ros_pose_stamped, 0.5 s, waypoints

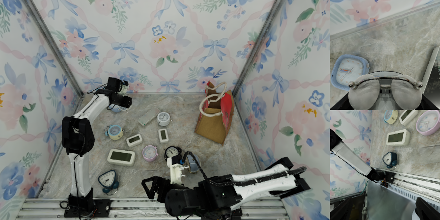R 35 -12 268, 40 72 -57, 6 -64 -77, 91. L 560 198 127, 56 -15 -81, -33 -94 -5, 76. Camera -115 -43 877, 63 -1 -78, -1 -100 1
right_pose: {position: {x: 0.0350, y: -0.0115, z: 0.2679}, orientation: {x: -0.883, y: 0.063, z: -0.198, w: 0.420}}
right_gripper: {position: 0.0913}
left_pose: {position: {x: 0.5604, y: 0.1978, z: 0.1269}, orientation: {x: 0.938, y: -0.164, z: 0.305, w: 0.027}}
left_gripper: {position: 0.0758}

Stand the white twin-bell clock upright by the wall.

right_gripper: {position: 0.0918}
left_pose: {position: {x: 0.6866, y: 0.2022, z: 0.1273}, orientation: {x: 0.875, y: -0.117, z: 0.466, w: 0.065}}
left_gripper: {position: 0.0617}
